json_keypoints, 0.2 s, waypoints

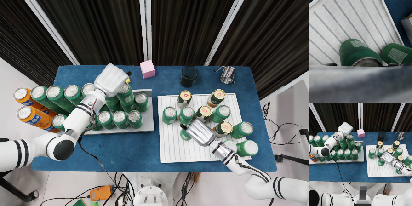R 370 -182 107, 15 23 -96, 53 80 27, 85, tips -28 78 137, -35 147 143, -42 84 99, -60 84 95, -65 80 62. L 503 121 292, 23 -16 -96, 75 -60 28, 76, tips 19 80 136, 31 144 144, 34 83 89, 46 79 72, 62 74 65. Camera 198 -12 861, 38 0 -93, 1 -100 0
{"right": {"points": [351.4, -208.7, 222.4, 342.2, -223.6, 92.6, 397.6, -139.5, 121.3], "thumb": [-28.0, 77.7, 136.8], "index": [-35.0, 147.2, 142.9], "middle": [-41.6, 83.7, 99.4], "ring": [-60.0, 83.9, 95.0], "little": [-65.0, 79.8, 62.4]}, "left": {"points": [475.7, 140.5, 406.9, 538.6, 92.6, 304.8, 466.9, 150.2, 278.4], "thumb": [18.7, 80.3, 135.5], "index": [31.1, 143.8, 143.6], "middle": [34.1, 82.9, 88.9], "ring": [45.9, 78.5, 72.1], "little": [62.2, 73.5, 65.5]}}

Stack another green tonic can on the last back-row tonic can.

{"right": {"points": [350.3, -208.4, 221.1, 339.2, -224.7, 90.3, 398.9, -135.8, 121.7], "thumb": [-27.9, 78.2, 136.5], "index": [-35.1, 146.6, 142.9], "ring": [-59.9, 83.9, 94.9]}, "left": {"points": [474.9, 140.0, 414.0, 540.3, 89.1, 313.1, 463.1, 151.0, 284.4], "thumb": [18.6, 81.0, 135.1], "index": [31.2, 143.7, 143.6]}}
